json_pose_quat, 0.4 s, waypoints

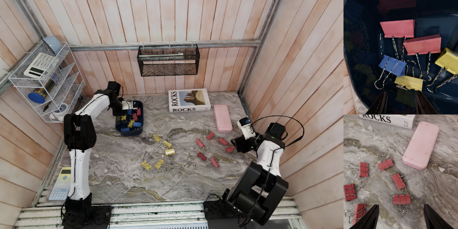R 280 -403 135, 66 25 -71, 34 -94 -2, 62. L 552 216 65, 38 -10 -92, -93 -9 -37, 37. Camera -142 -72 857, 64 -1 -77, -4 -100 -2
{"right": {"position": [0.280, -0.403, 0.135], "rotation": [0.074, -0.910, -0.158, -0.376], "gripper": 0.062}, "left": {"position": [0.552, 0.216, 0.065], "rotation": [0.093, -0.718, 0.667, -0.175], "gripper": 0.037}}

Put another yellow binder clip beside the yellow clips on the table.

{"right": {"rotation": [0.075, -0.910, -0.158, -0.376]}, "left": {"position": [0.558, 0.213, 0.043], "rotation": [0.093, -0.718, 0.668, -0.172], "gripper": 0.038}}
